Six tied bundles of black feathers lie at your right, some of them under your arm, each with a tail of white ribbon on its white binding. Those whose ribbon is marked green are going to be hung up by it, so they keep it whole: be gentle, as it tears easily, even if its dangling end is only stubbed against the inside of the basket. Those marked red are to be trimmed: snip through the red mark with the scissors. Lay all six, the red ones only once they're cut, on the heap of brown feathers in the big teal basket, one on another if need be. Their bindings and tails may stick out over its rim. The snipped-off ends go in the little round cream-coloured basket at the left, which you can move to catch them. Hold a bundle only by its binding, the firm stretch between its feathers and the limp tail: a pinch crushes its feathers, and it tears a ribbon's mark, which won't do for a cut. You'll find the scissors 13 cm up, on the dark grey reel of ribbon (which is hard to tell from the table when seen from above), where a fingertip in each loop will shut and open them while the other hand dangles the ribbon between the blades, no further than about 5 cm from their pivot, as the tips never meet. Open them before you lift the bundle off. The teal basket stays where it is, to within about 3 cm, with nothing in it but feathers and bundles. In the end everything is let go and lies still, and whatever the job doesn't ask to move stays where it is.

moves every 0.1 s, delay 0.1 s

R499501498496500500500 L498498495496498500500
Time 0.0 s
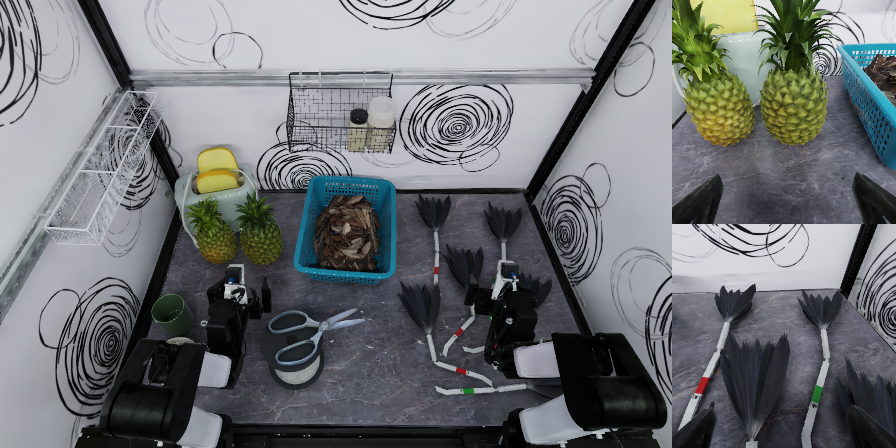C551 R599710375511530595599500489095 L445706373500523597600504499094

R498501496492500501500 L495496489492496500500
R496500493487500501489 L491491480486492500500
R496498493484500502489 L488492474481489500500
R494502491479500503487 L486502469474487500500
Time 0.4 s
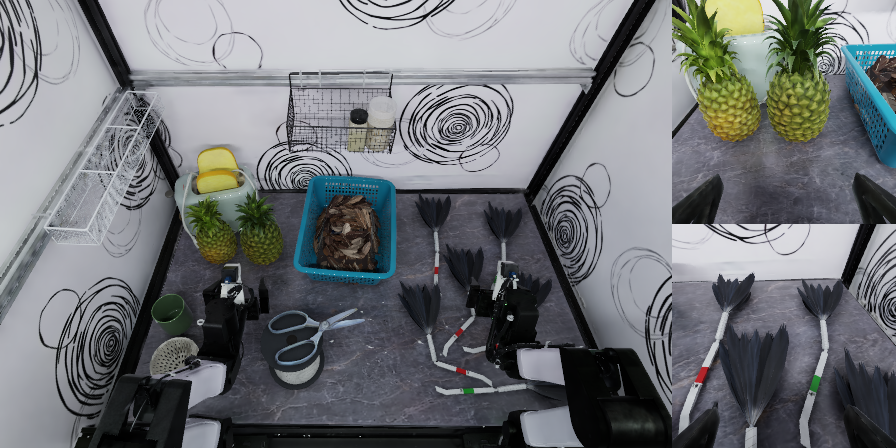C551 R599709373511538592599499489085 L443699369496527596600503503094

R493510486475500503492 L483514463468486500500
R493515482472500503489 L481524459464486500500
R493516480472500503492 L481524455464485501500
R493514480472501503489 L481521454465485501490
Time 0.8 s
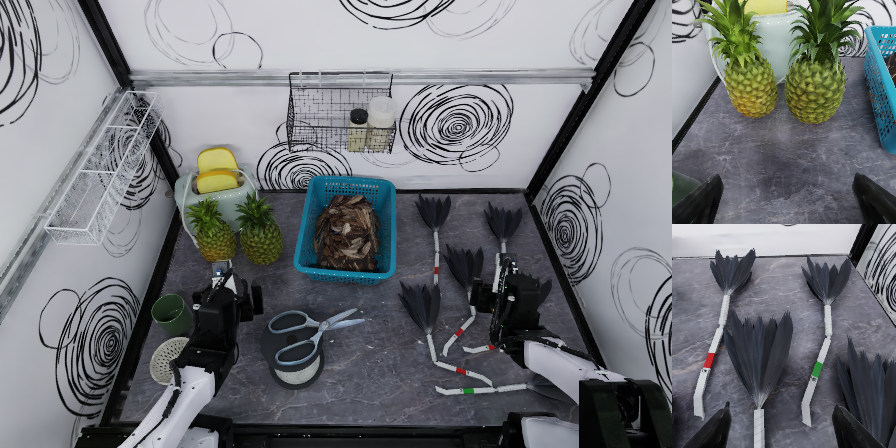C551 R597710371510557582599499489071 L439698361485550585599504515094

R492511480474500503492 L481517453467485501490
R491508480474500503489 L480514453469485501482
R492509479474500503492 L480513453470485501487
R491510479473500503489 L481513453470485501481
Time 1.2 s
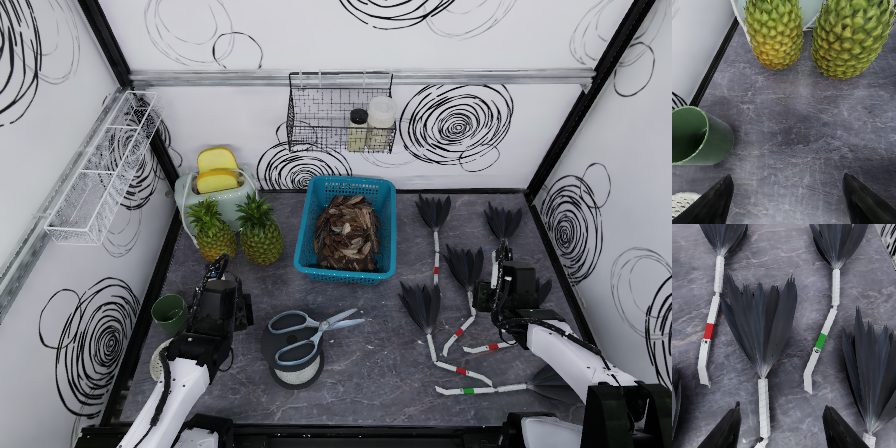C551 R595711367508574566599499489057 L435700350476572566597510524072

R492510478474500503493 L482513455472485501487
R493508481480500503500 L484509463479488501493
R493506482483500503493 L485507467482489502487
R493505485485500503493 L486505472485490502487
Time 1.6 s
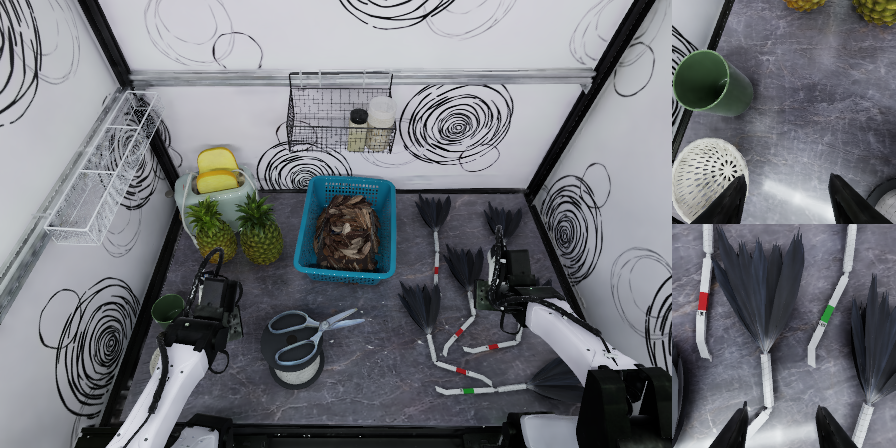C551 R594713364507585552599498489049 L432704341471584547594516531056

R493502489487500503500 L487503476486491502493
R494500491489500502500 L488501479488492502500
R494500492492500502500 L490499483491493502500
R494500493493500502500 L491498485492494502493
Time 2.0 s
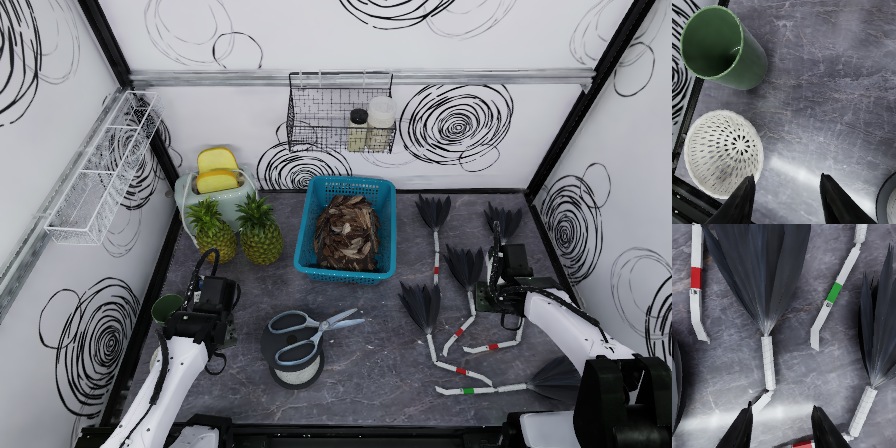C551 R593714361506591542599499489044 L429706335468589534592520534046

R494499494493500502500 L491498486492494502493
R494498495493500502500 L491498486492494502500
R494498496493500502500 L491499486492494502500
R495498496494500502500 L493498488494495502500
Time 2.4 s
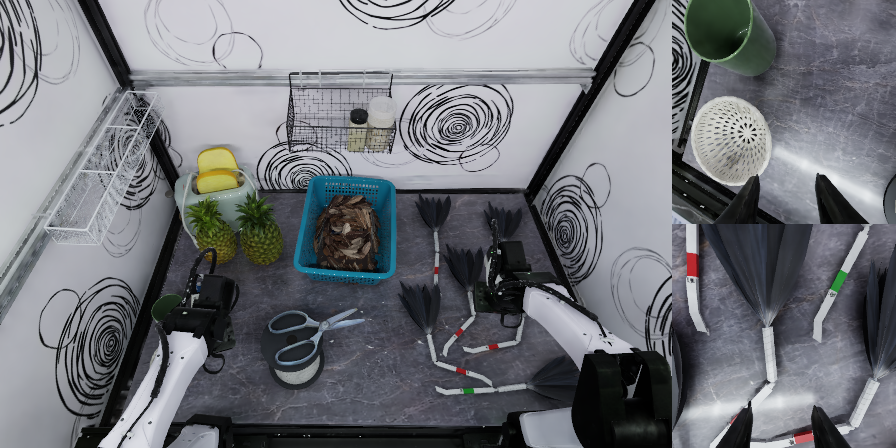C551 R593714360505593536599499489044 L428706332467591526590523537040

R496499496496500502500 L494497491496496502500
R496498497497500501495 L495496494498497502500
R496497498498500501495 L495496495498498502500
R496497499 L495495496499498502500
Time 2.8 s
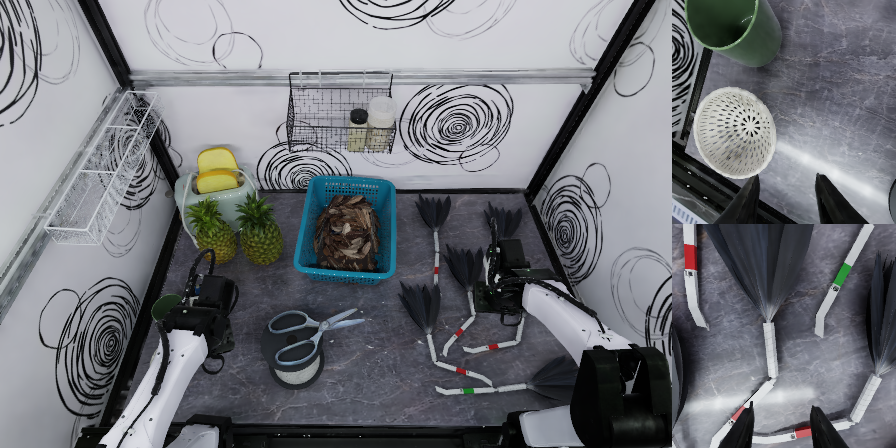C551 R592714359505594533599499489041 L428707330466591523590524538040

R497498500 L495495496498498502500
R498499500 L495496497
L496497498
L498500498
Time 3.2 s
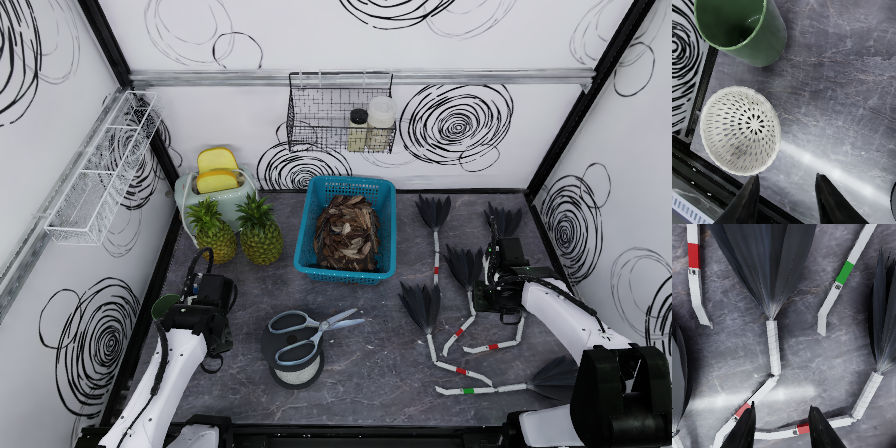C551 R592714359504595532599499489040 L427706330465591522589525539040

hold
hold
hold
hold
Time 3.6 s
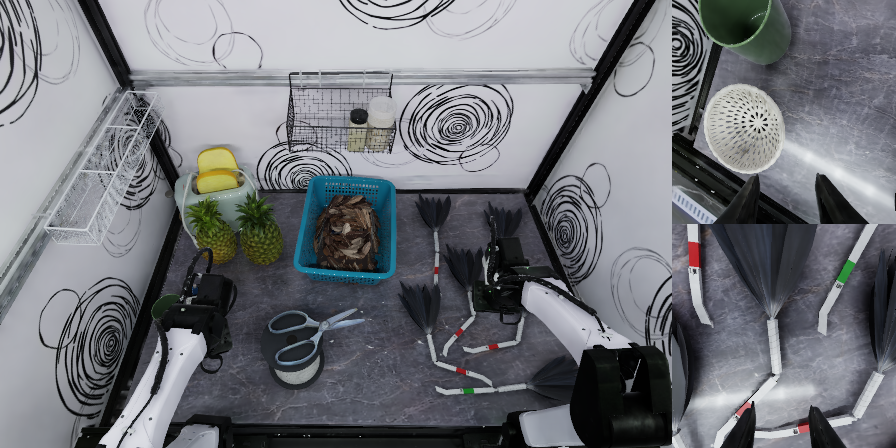C551 R592714359504595532599500489040 L426706329464591521588526539040

R500504503500499500500 L498504501
R499508506500498500500 L496508501
R498518512501496500500 L491519502501498500500
R497524518502494500500 L489529502
R496529521503494500500 L488535503500499500500
R497530518502494500500 L489532507
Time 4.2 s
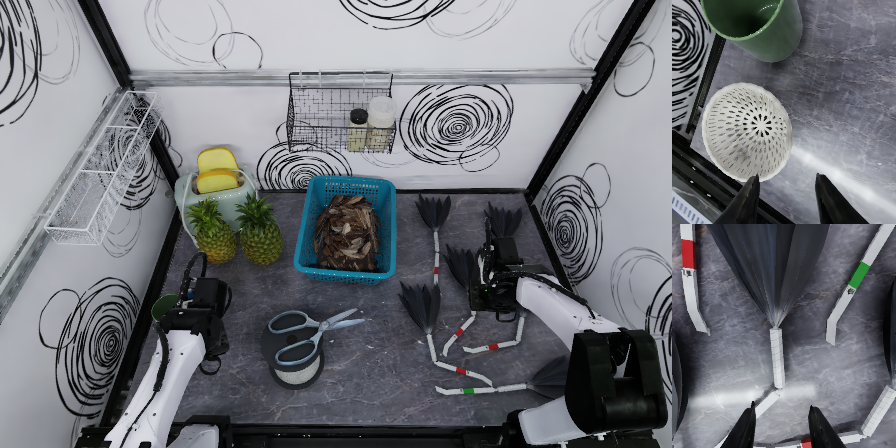C551 R591719362503595530600500490040 L423711329463591518586527543040

R498524513502494499500 L493523510502502499500
R499520510502495499494 L495519511503503499492
R500518508503496499494 L497518510503504498492
R500518505502497500500 L498519507502504498500
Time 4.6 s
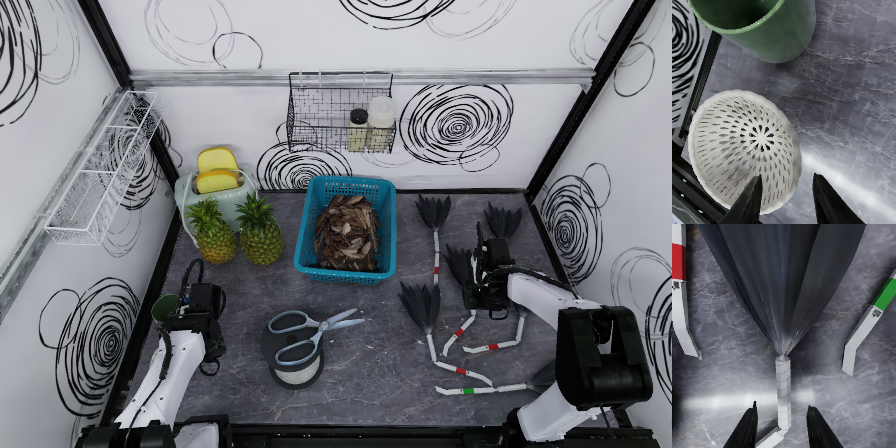C551 R590726367502595532600500494035 L419718330461590518585528545032

R500517503 L500517506501504498500
R501515502 L501515506501504498500
R501511501 L502511505501504498500
R501511499 L501512503501503498500
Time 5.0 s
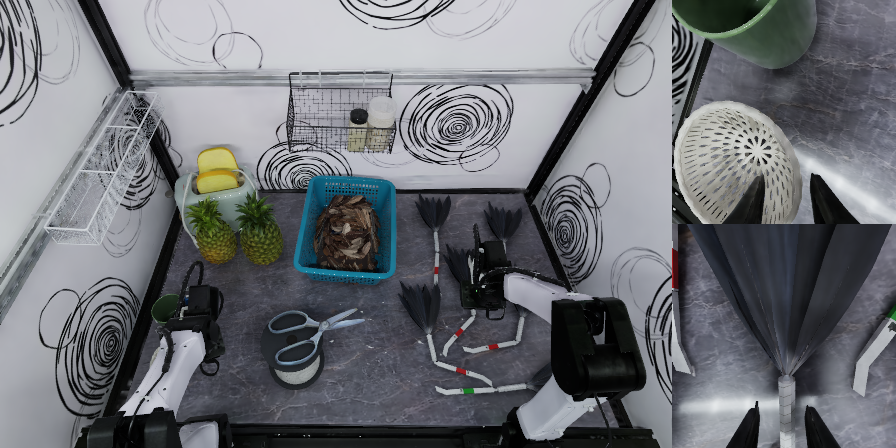C551 R590729369501595533600501494035 L418721332461590519585528544032

R502513499 L501512502501503498500
R502515498 L501514501500503498500
R502514497 L502513501500503497500
R502511496 L503510501500503497500
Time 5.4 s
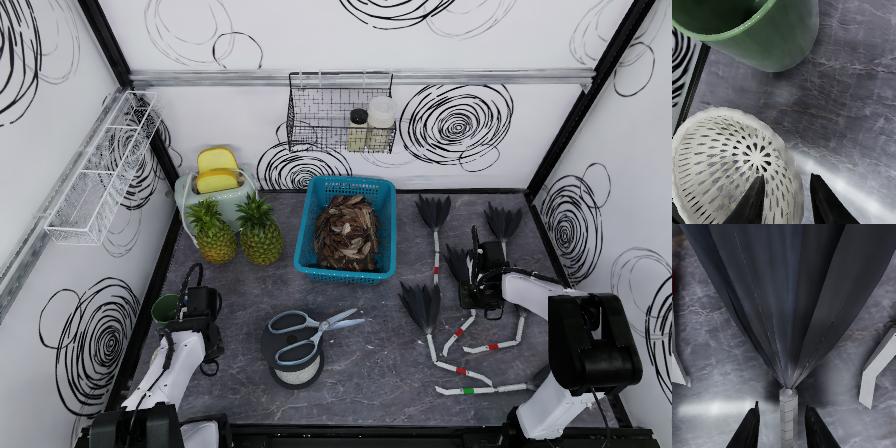C551 R590732370501595533600501494035 L417723332461590519585528544032

R502508496 L504508501500503497500
R502507496 L504507501500503498500
R502507495 L504508500500503498500
R502507495 L504507499500503498500
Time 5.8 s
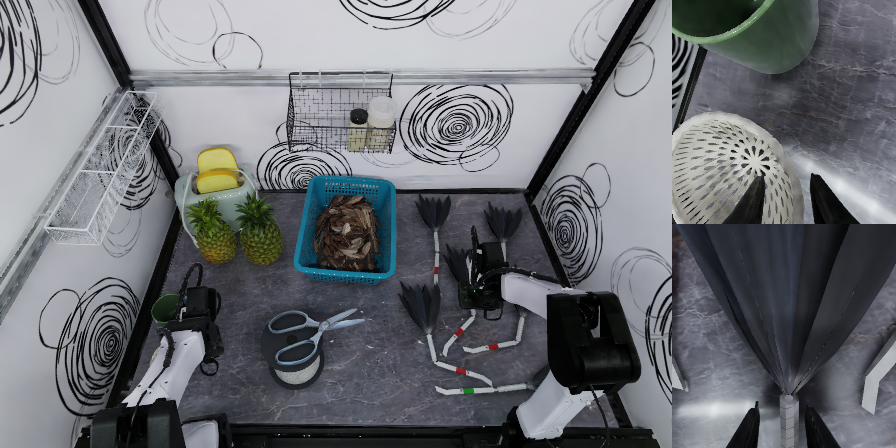C551 R590732370501594533600501495035 L417723333462590519586527544032

R502506495 L504506499500502498500
R502504497 L503503500
L502501501
hold
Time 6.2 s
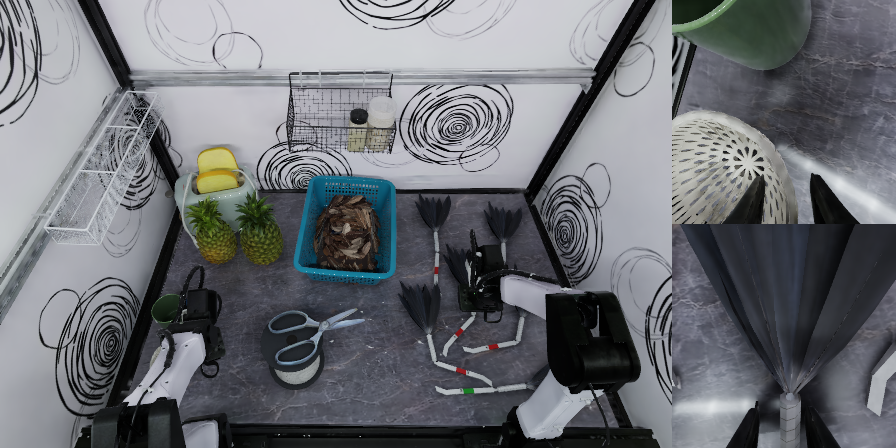C551 R590733369501594533600500497035 L418725332463591520587526543032

R500501498
R500501498
R500501498
R501501498
R501501498
R500501498
R500501498
R500501498
R501501498499501499465 L499500500500500500467
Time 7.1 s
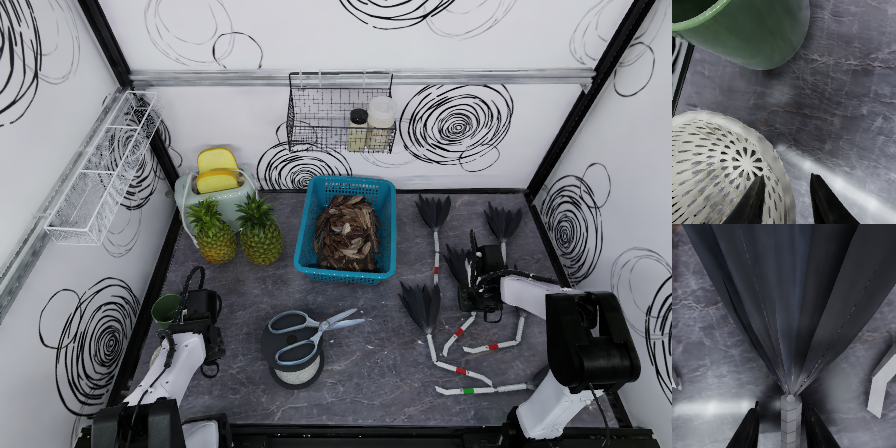C551 R590733369501594533600500497035 L418725332464591520587525543032

R500501498499500499465 L499500500500500500467
R501501498499501499486 L500499500500500500488
R503501498499501499491
R503501498499501499491
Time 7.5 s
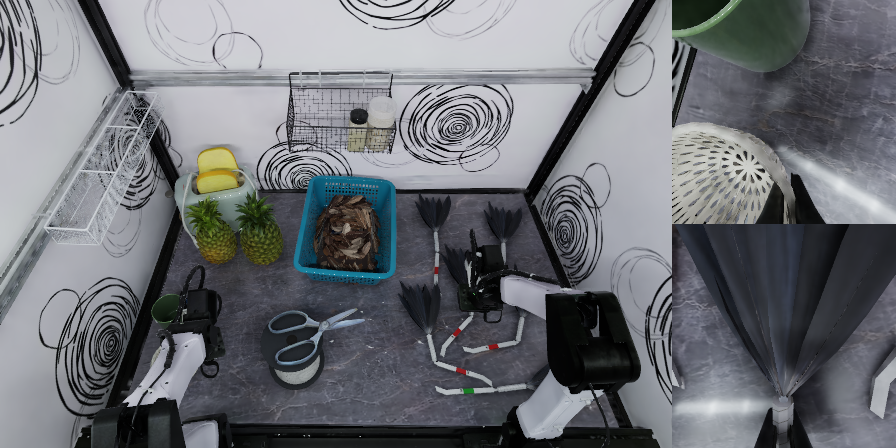C551 R589733369500594533600501497010 L417725332463591520587526542004

R502501498499501499491
R501495499 L501494499
R501488500 L501488499
R502471503502501502491 L504470500499501500496
R501453507505501505491 L506452504500502500496
R500433514513502510491 L516439509500510502496
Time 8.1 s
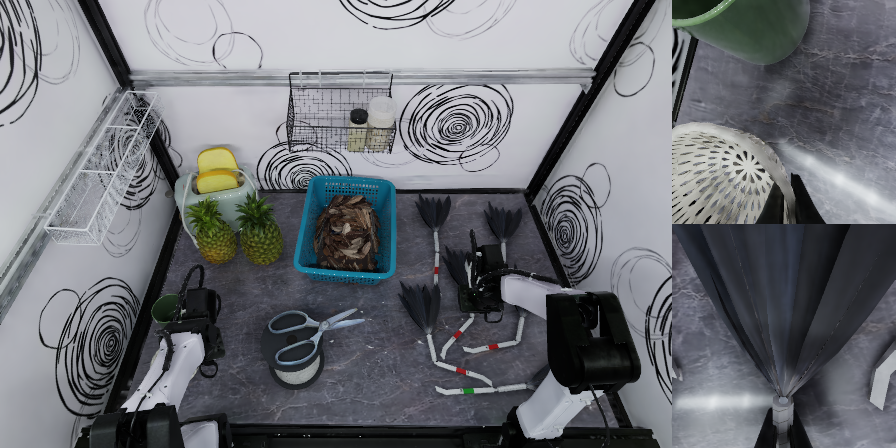C551 R590731367500596529600501496010 L419719332464591520588525541004

R498420520519502515491 L528439507498517502496
R492418520522501519491 L536445501495522503496
R487422518522501521491 L537447498493523504496
R479432515521500521491 L533452496493521505496
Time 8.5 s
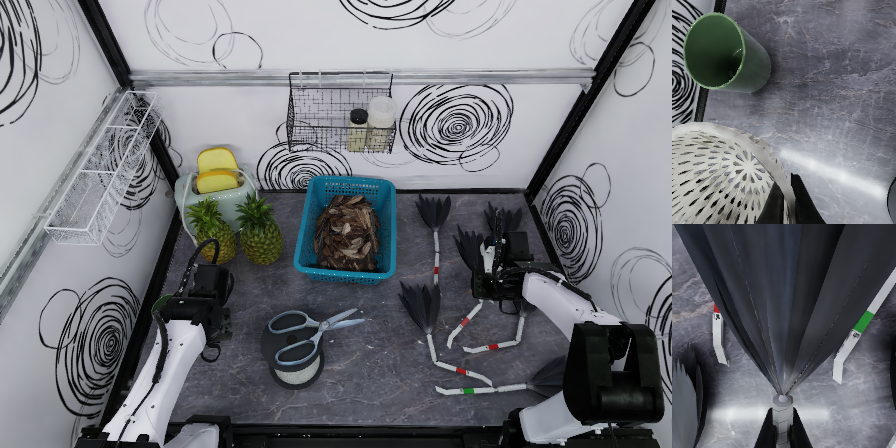C551 R591711371488588545599516494010 L431700337470591529595524521004

R474438514522501521491 L529456496494520506496
R470443513523501522491 L526465492493518506496
R468447513525502522491 L525469491494518507496
R465452512525502523491 L526472489498518506496
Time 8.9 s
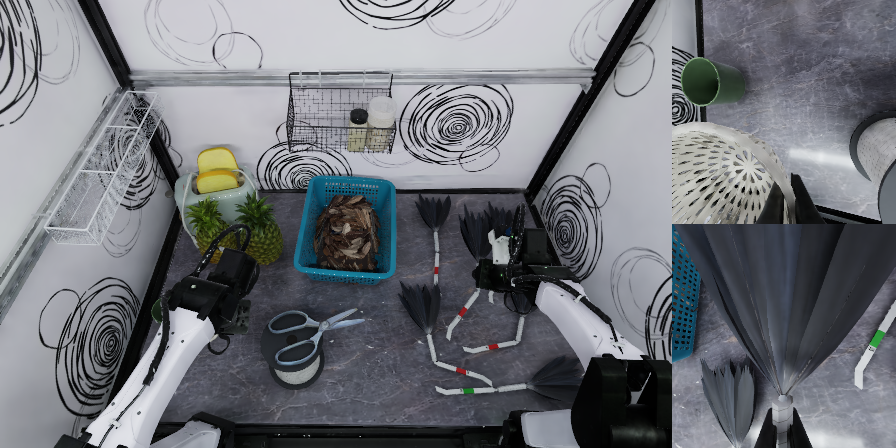C551 R585700372475577559594534495010 L443688337476592532597526498004

R460452513526501523491 L527474488501519504496
R457450515528501523491 L528479485504519502496
R456447515529502523491 L529479484507519501496
R457444515530503524491 L530482482508518500496
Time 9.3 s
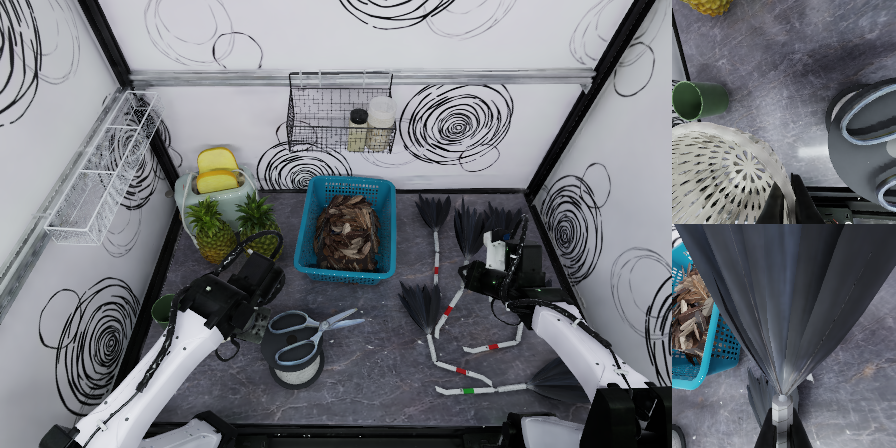C551 R575697372465563569587549499010 L454684333483592536594526477004

R459441515531504524491 L530484482509517499496
R462438515531505525491 L530486483509515498496
R466437515531506524491 L527487486509513498496
R476440514527506520491 L517490492508507499496
